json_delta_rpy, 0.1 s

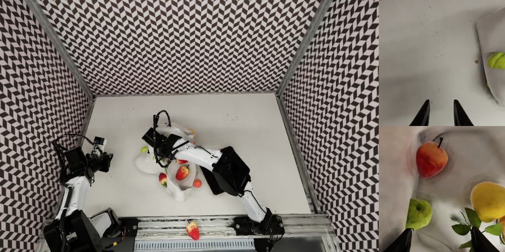R 326 118 97, 43 25 -87, -11 -94 -33, 69. L 291 353 114, 72 -19 -67, -25 -97 0, 29. Camera -111 -29 978, 54 1 -84, -1 -100 -2

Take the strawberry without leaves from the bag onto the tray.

{"right": {"position": {"x": -0.1, "y": 0.1, "z": -0.4}, "rotation": {"roll": 0.1, "pitch": -0.1, "yaw": -0.1}, "grip": 0.76}}
